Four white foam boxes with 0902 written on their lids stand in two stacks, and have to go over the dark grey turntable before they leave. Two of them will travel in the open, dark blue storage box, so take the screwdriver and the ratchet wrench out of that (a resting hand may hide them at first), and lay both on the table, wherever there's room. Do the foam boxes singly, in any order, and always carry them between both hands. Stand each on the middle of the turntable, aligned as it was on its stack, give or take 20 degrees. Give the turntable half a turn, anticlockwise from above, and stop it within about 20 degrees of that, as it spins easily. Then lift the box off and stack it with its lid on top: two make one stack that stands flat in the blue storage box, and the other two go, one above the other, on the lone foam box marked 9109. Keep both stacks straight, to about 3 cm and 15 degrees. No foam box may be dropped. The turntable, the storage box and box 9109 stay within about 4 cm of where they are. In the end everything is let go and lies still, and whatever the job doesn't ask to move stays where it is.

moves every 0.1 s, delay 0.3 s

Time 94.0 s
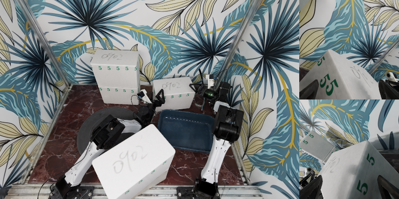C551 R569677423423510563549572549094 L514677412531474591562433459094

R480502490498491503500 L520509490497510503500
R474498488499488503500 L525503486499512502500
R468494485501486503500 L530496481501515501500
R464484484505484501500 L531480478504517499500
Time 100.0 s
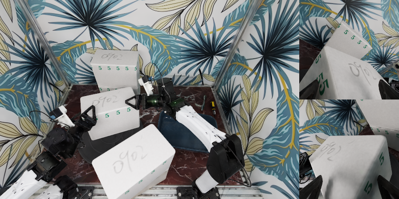C551 R479646366410534526542561567094 L433640348511504599577436493094

R454519465509478508500 L516516489507520497500
R460520467508478508500 L521517491507520496500
R467513471509479510500 L527512493508521495500
R471505473509480511500 L530505494509521495500
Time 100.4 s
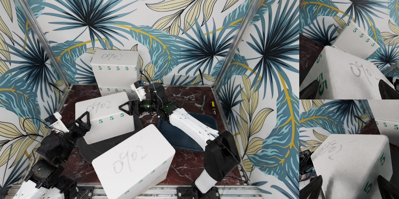C551 R471653362410537523541559569094 L424649345509506599578437496094

R472495474510480512500 L531495494511520494500
R471489475510480513500 L531488494512519494500
R474494477507482510500 L529492494508518494500
R478501478503485507500 L526499495503516495500
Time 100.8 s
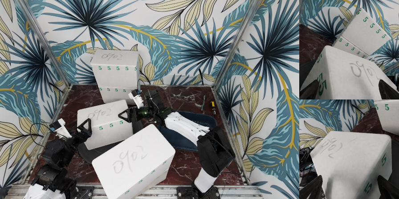C551 R469667361411541519542560568094 L423663345511511599579438498095

R485505486501490504500 L518503497500511497500
R490507493500494502500 L511506498498507498500
R494510496499496500500 L507509499497504498500
R498506499500497500500 L502504498498502499500
